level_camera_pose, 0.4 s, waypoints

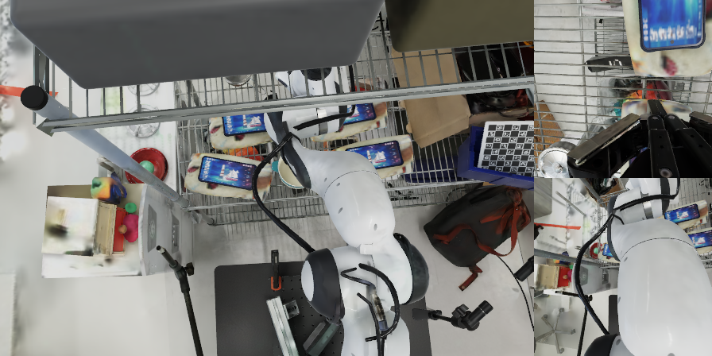R 103 1180 446, 2 99 13, 14 13 -98, 1. Camera 1311, 0 98 19, 100 0 0
R526795361502599513514513402001

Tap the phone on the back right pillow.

R556796362501599510519510402000
